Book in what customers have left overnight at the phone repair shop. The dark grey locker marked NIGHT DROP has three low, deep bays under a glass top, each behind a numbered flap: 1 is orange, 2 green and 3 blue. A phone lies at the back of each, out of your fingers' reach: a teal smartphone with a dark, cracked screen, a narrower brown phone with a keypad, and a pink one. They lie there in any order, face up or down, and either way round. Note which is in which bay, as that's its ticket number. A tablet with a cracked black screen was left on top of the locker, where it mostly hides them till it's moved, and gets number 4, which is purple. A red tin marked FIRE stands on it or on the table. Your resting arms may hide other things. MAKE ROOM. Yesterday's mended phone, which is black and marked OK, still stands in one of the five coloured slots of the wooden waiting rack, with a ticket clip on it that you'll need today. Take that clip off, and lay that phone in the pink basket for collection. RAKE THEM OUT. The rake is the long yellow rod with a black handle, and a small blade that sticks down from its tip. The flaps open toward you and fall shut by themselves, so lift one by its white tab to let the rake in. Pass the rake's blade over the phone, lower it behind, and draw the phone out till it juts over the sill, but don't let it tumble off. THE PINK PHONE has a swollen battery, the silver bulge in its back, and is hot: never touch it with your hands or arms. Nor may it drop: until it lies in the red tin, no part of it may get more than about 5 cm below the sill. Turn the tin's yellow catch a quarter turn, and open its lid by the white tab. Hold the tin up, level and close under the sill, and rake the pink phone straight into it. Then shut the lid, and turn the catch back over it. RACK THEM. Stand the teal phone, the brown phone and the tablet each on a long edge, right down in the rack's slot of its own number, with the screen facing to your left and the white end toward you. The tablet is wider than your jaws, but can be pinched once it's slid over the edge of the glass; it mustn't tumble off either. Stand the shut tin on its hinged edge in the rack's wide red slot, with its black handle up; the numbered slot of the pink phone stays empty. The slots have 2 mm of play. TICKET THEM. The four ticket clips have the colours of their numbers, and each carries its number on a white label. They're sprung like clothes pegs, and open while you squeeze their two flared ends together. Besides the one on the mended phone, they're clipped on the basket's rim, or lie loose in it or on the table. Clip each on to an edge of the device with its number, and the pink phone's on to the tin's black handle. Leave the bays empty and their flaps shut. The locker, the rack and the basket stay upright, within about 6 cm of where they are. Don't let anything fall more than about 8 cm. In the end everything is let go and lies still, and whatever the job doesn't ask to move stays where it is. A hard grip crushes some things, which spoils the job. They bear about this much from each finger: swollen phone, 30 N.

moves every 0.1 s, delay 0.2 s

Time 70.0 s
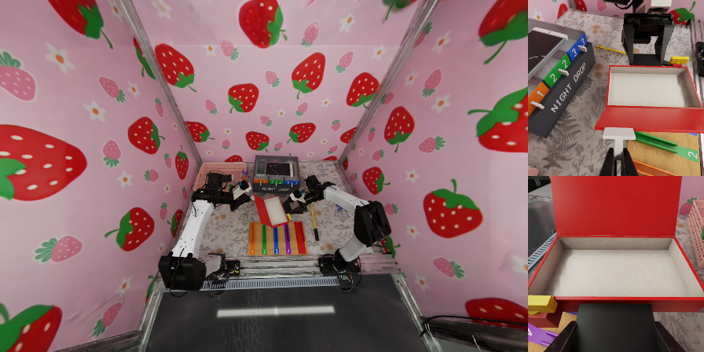C551 R533681344410536474473502596060 L485660347580555524529500404006

R499497500 L498501494502501499517
R499497500 L498501493502501499510
R499497500 L500500493
R499497500 L501499495
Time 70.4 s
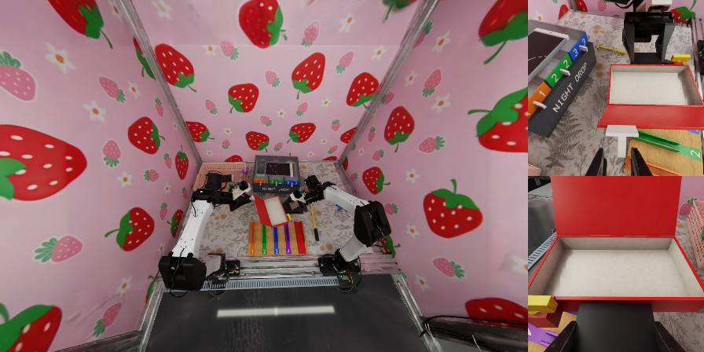C551 R533681344410536474473501596060 L485660347580555525529502404022

R499498500 L501499497
L487491494
L472481490
L476481491
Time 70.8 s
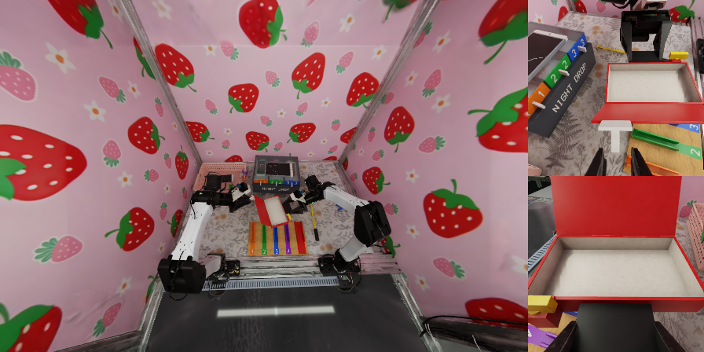C551 R533680344410534474472501596060 L484660345580554525528503404022

L490487491499503499500
L503497490497505499500
L504500494496504499500
L503499498497502499500
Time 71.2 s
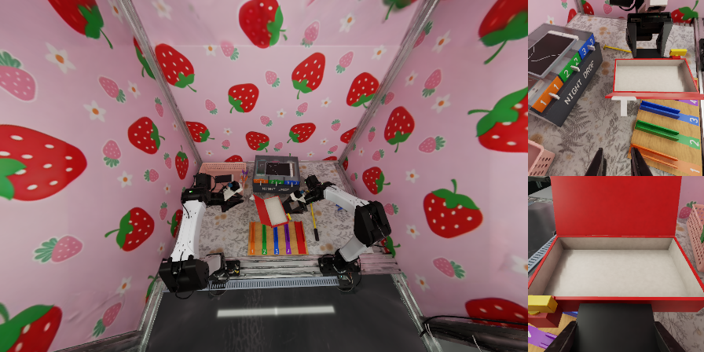C551 R533680344410534474472501596060 L477656344580554527530505405022

L503498499
L502497500
L502496500
L502498500
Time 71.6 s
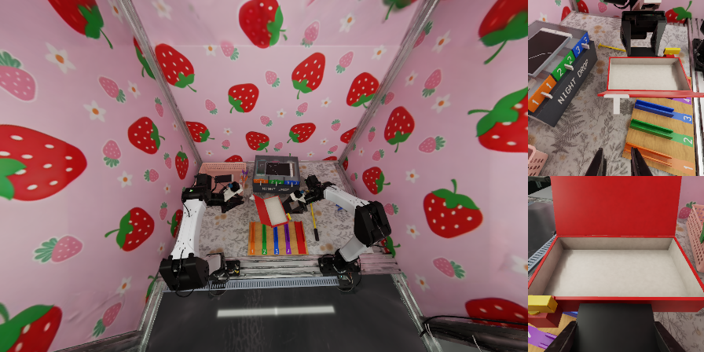C551 R533680344410534474473501596060 L477656343580554525528502404022

hold
hold
hold
hold
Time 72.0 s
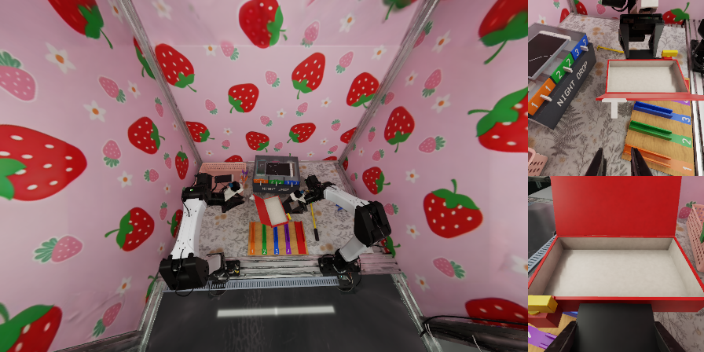C551 R533680344410534474473501596060 L477655343581554524528502404022

R499519512500503499490 L490508506496492505500
R499539525500507498490 L480516512492485509500
R498557535499511497490 L471523517490478513500
R498571542498513496490 L465528519489473515500
R499573547499515496490 L462531520489469516500
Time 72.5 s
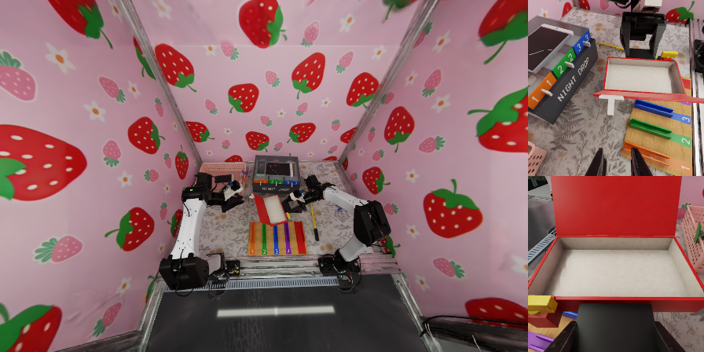C551 R531685348409533477476500597060 L475657345577558527535498406022

R500571552502516497490 L460531520490467515500
R500565550503516497490 L459530521492465514500
R501561546504515497490 L458528522494463513500
R502549534504511497490 L461525521496465512500
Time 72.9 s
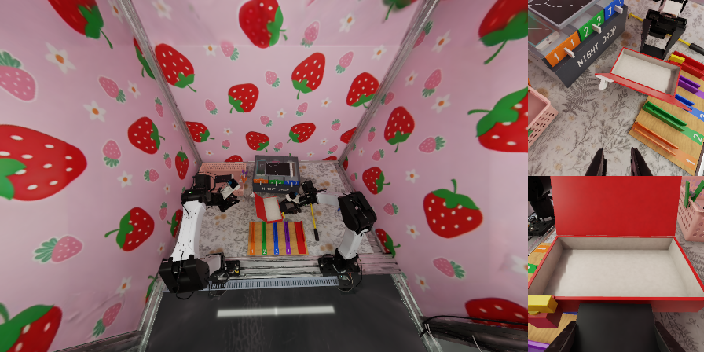C551 R530706358407533485487506599060 L467665349560570538558494419022

R503540524505509498490 L463520521499467510500
R504528516504506498490 L469514518501473508500
R505523512504505497490 L474510515502478507500
R505519509502505496490 L480506512502484506500
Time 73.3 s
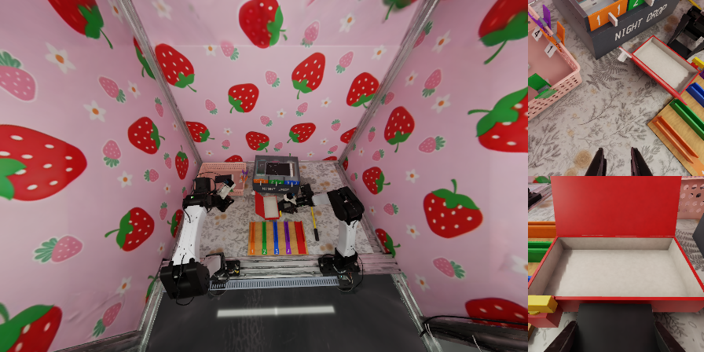C551 R529716365406533492493505600060 L459672353542577548579495439022

R506517508502505496490 L483504509502488505500
R506518507501505496518 L487503506502492504500
R506519506500504495518 L490503504502494504500
R506519505500504495516 L491503503502495504500
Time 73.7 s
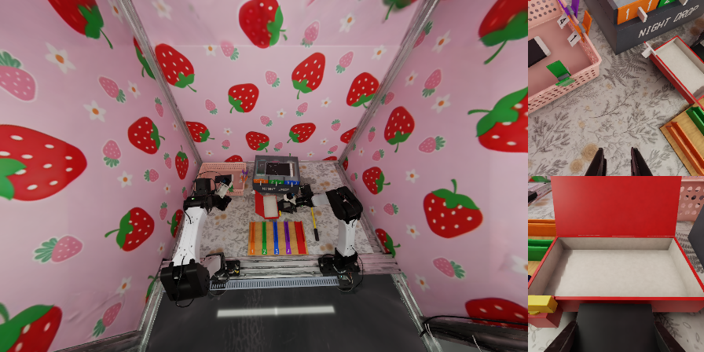C551 R529716366406532493493502600060 L456673355536577552585496447022

R506520503498504495500 L491503503502495504500
R505517502499503495500 L492503503502496504500
R504511501499502496500 L493501502502497503500
R513501501500504498500 L495500502502498502500
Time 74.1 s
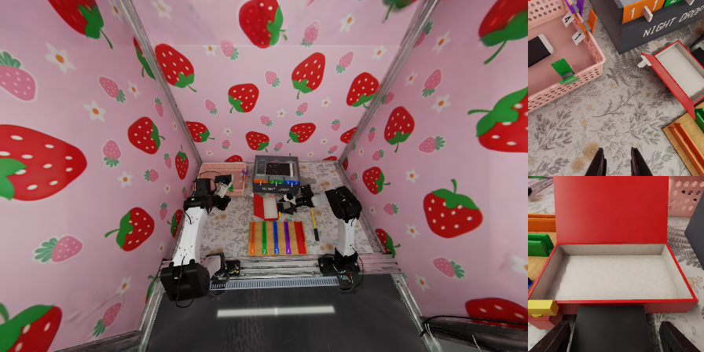C551 R530719367406534495496502600076 L455673355533578553586497450022

R522494500500507499500 L497499502
R526490500500508500500
R525485501500507500500
R516484502501505500500
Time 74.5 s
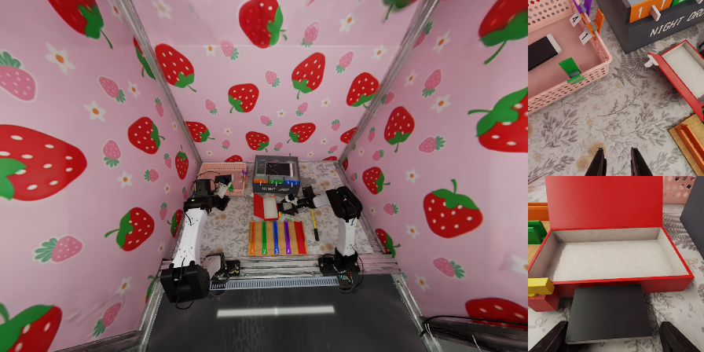C551 R536721367407536501502503600076 L454673356531577555587500451022

R510484501501503501500
R505485500
R503487500
R501488500
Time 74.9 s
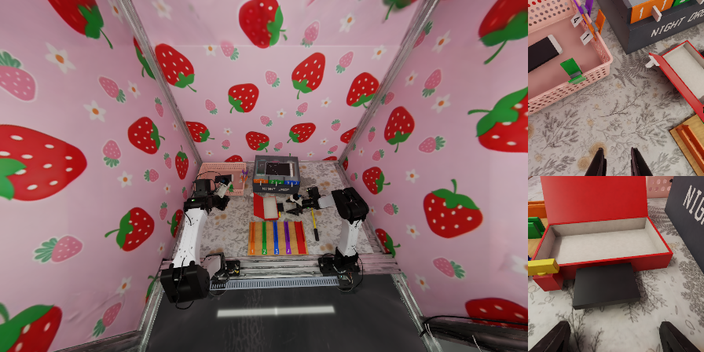C551 R541720368407537505507504600076 L454673356531577555587500451022

R500487499
R499487499
R499487499
R499487500
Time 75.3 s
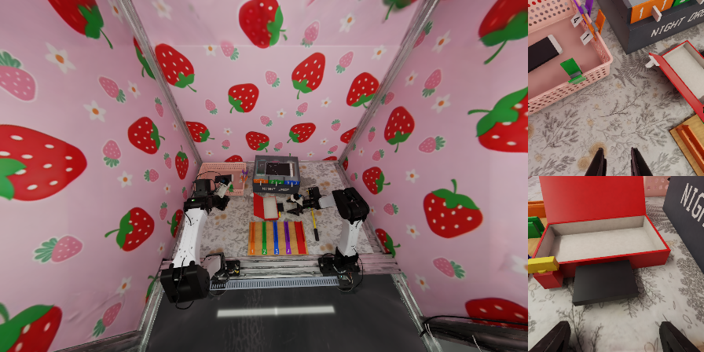C551 R541720368407537506508505600076 L454673356531577555587500451022

R499488500
R499493499
R499497498
R499499498
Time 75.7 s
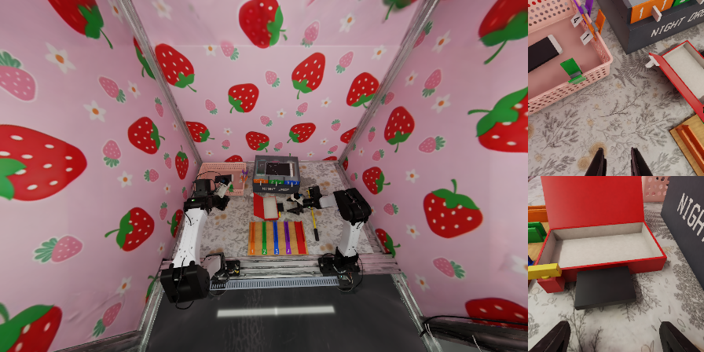C551 R541717368407536506508503600076 L454673356531577555587500451022

hold
hold
R508498498492507495460
R518497496483514489460
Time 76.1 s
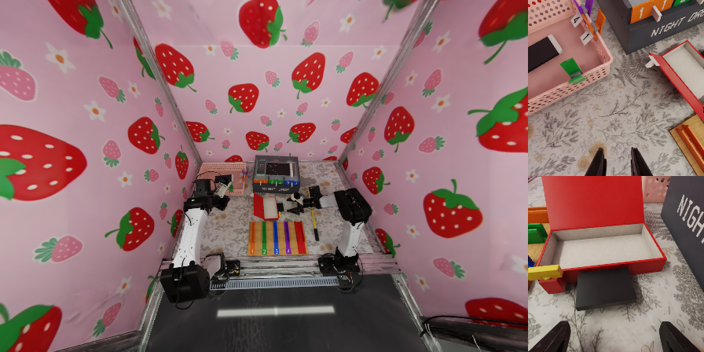C551 R541717368407536506508503600076 L454673356531577555587500451022

R526496497476521483473
R531499499472526480494
R533506497469528478500
R534511495467530478500
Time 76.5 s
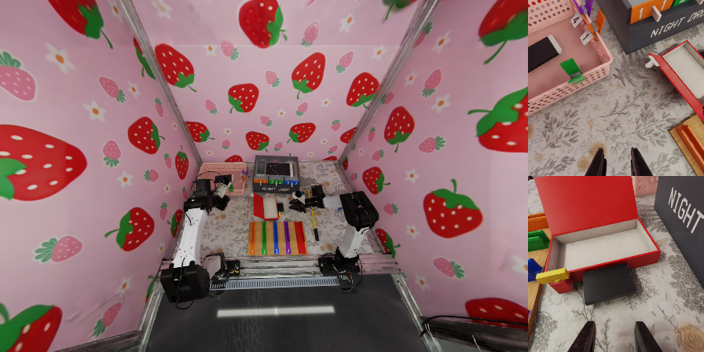C551 R546712367412546512522515596032 L454673356531577555587500451022

R535512494468531477500
R536509496470531477500
R537505499473532477500
R537502500475532477500
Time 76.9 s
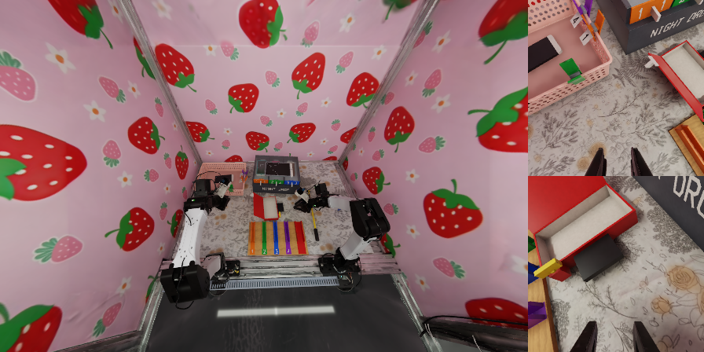C551 R554713364427566517549534580032 L454673356531577555587500451022

R537502499477533476500
R538501498479533476500
R538501497481533475500
R537500496483532475500
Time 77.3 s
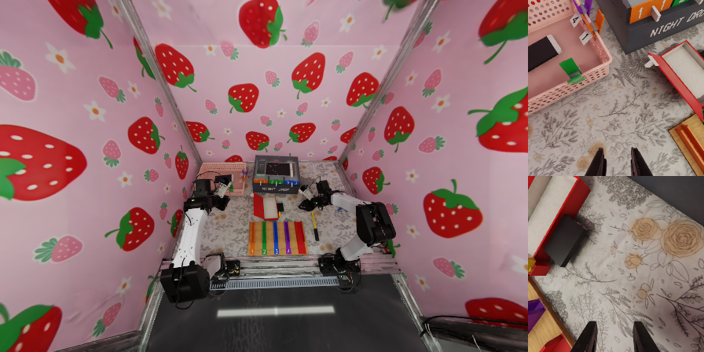C551 R563712364447583518576537553032 L454673356531577555587500451022

R536498496485531475500
R537496496487531475500
R535495497490529476500
R532496498492526477500
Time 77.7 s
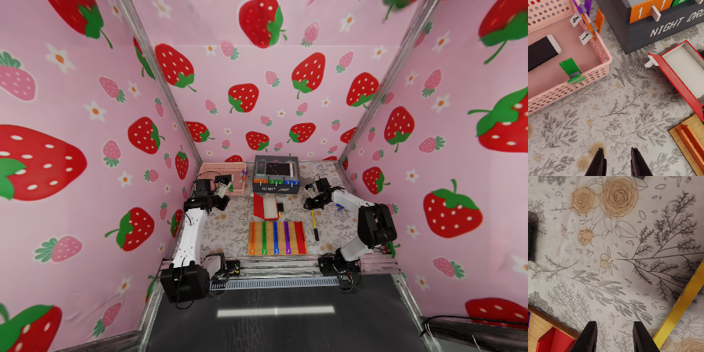C551 R572711362470594515594526524032 L454673356531577555587500451022

R525497499495520481500
R521498500497515484500
R516499501498511487500
R512499503499508490500
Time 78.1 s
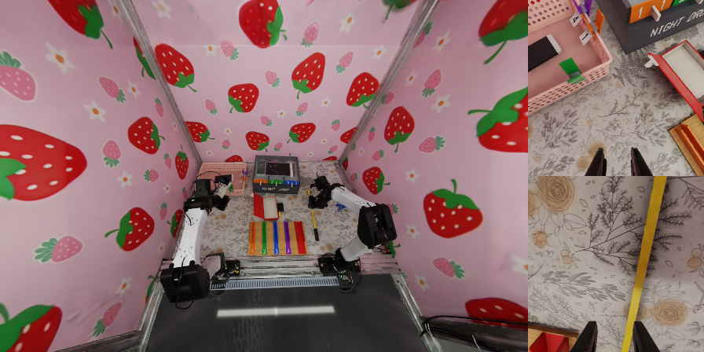C551 R578710361487598514599513503032 L454673356531577555587500451022

R508498505500505492500
R506499506501503493500
R505500506501502494500
R505500506501501494500
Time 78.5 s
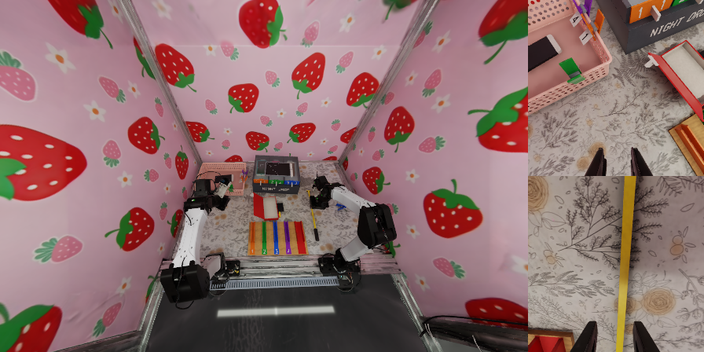C551 R580710360491599513600509498032 L454673356531577555587500451022

R504501505501501495500
R503502503500501497500
R502502501
hold
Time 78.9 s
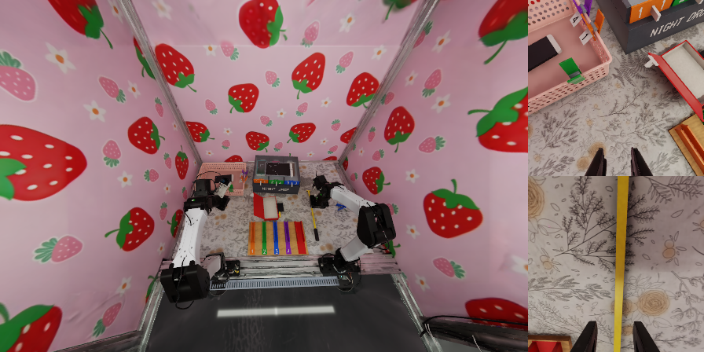C551 R581709362496599514600505497032 L454673356531577555587500451022

hold
hold
hold
hold
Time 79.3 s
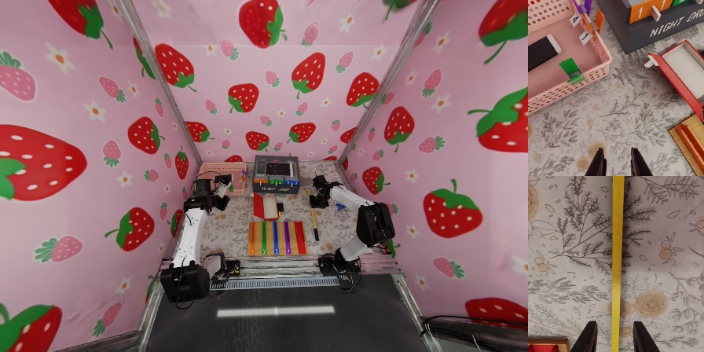C551 R581710362496599514600504496032 L454673356531577555587500451022

R500513499496500499500
R500524498492501498500
R499524498492501498500
R500523498492501498500
R499517501494500499500
R499512502496500499500
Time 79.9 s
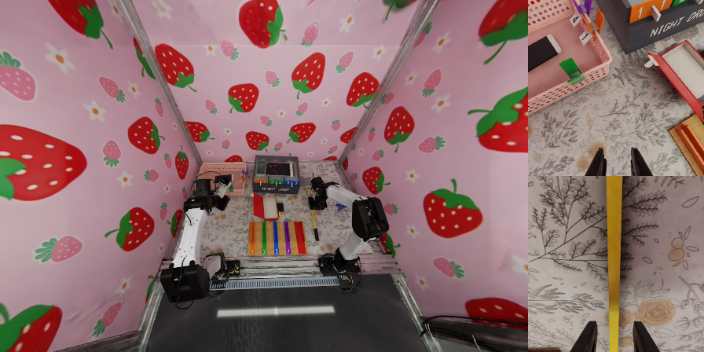C551 R582717361499600504600501495032 L454673356531577555587500451022

R499510500
R500506499
R500503500
R500503500
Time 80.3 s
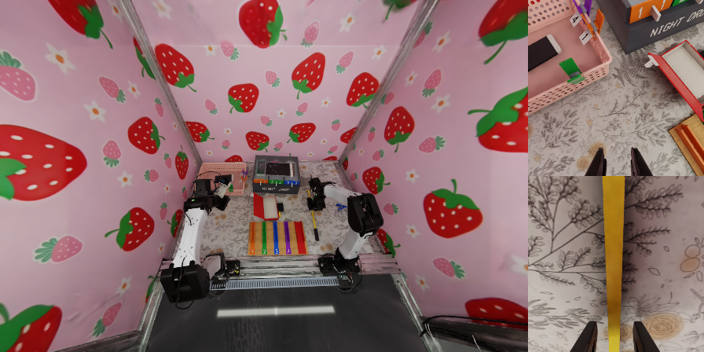C551 R581720361500600501600500495032 L454673356531577555587500451022

R500503499
R500503499
R500503499499500500467
R500503499499500500467
R500503498499500500487
R500502498499500500492
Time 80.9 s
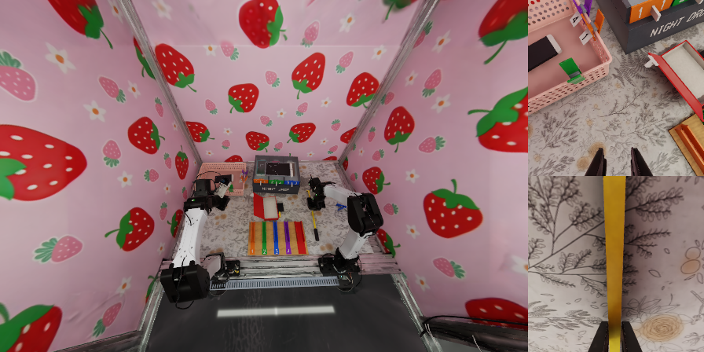C551 R581720362500600501600500495008 L454673356531577555587500451022

R500502498499500500492
R500502499499500500492
R500489499
R500477498
R500477498
R500481499
R500486497
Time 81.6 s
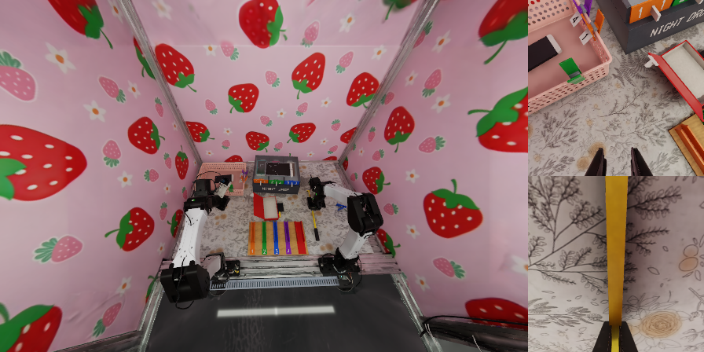C551 R581718362500600500600500495008 L454673356531577555587500451022

R500488497
R500487499
R500487500
R499488501
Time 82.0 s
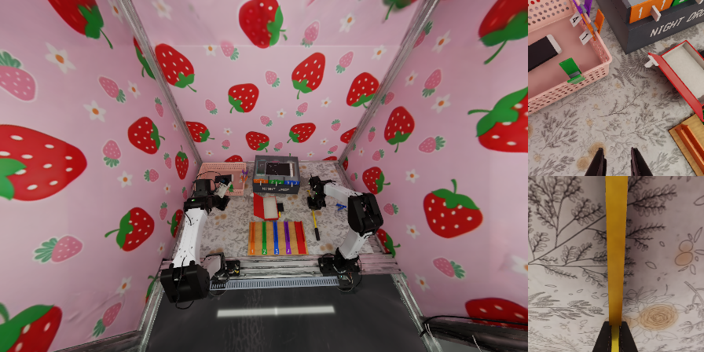C551 R581718361500600498600500495008 L454673356531577555587500451022

R499490502
R499494502
hold
hold
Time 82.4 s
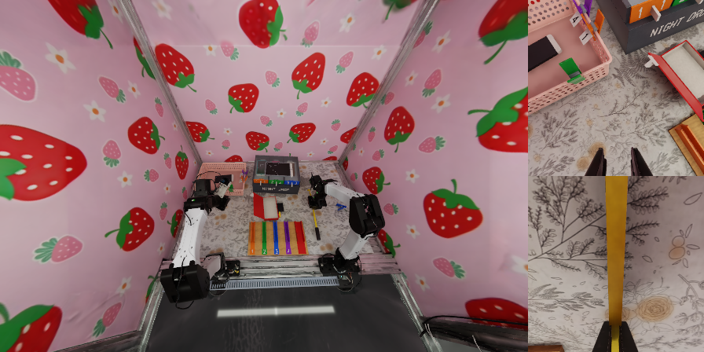C551 R581715361500600500600500495009 L454673356531577555587500451022

hold
hold
R491479502502501502492 L516487491495499504526
R482457503503503503492 L533474483490499508526
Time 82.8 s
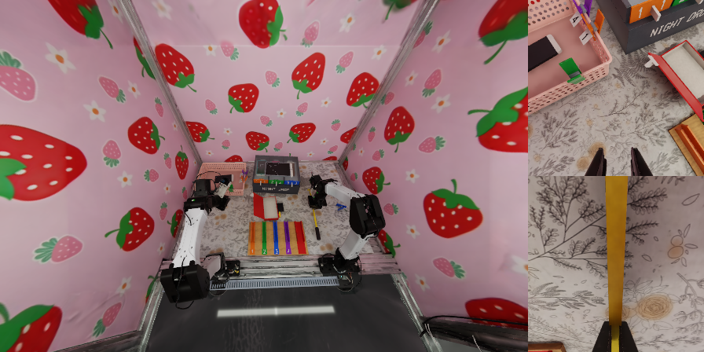C551 R581715361500600500600500495009 L454673356531577555587500451022

R475438505505504505492 L545462477489497512514
R473430503505505507492 L542462473489493515500
R478440497501506506492 L530478472490488516500
R483453492497505505492 L520491474492486517500
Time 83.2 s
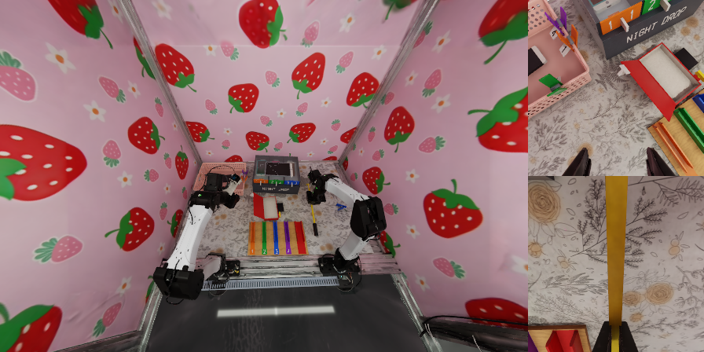C551 R574698366496600509600504494009 L471661352530582549583504444048

R485462490496505505492 L514496477495485517500
R490477490495504504492 L504497485498486514500
R484480493496504505492 L508496488504487512500
R478480497497504506492 L513497488508488512500
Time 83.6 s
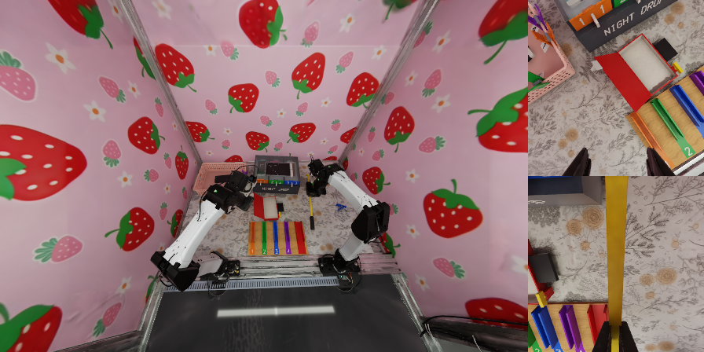C551 R569681366491599512599510490009 L484657343518589543583510445048

R470474501499505508492 L523496486511491513500
R476484503498504507492 L514495493510491509500
R471496503497505508492 L511496497513490507500
R465504505496506510492 L513496496516491506500
